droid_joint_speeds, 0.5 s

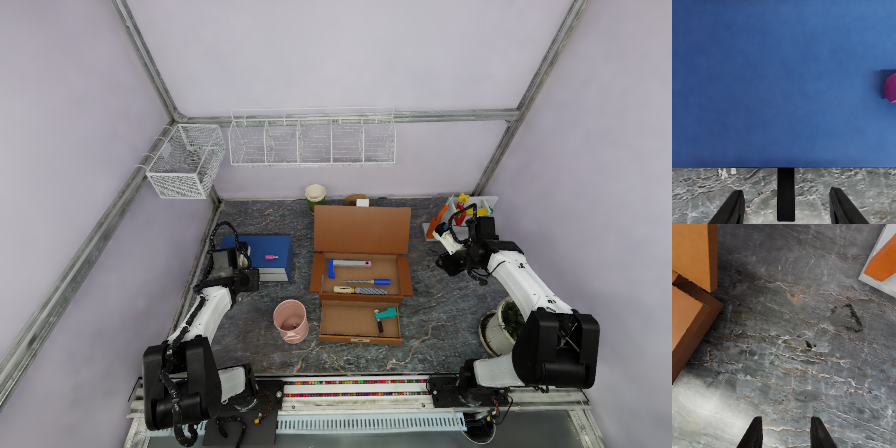R joints -5 82 61 -43 -16 -30, 339 -287 131, 44 24 -87, 47 -88 -1, 28. L joints 9 73 39 -21 5 8, 319 337 88, 58 -1 -82, -1 -100 0, 50. Camera -115 52 888, 63 0 -77, -1 -100 -1

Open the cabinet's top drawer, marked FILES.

[0.36, 0.09, 0.19, -0.31, 0.08, -0.11, 0.71, 0.00, 0.02, 0.01, 0.01, 0.00, 0.00, 0.46]
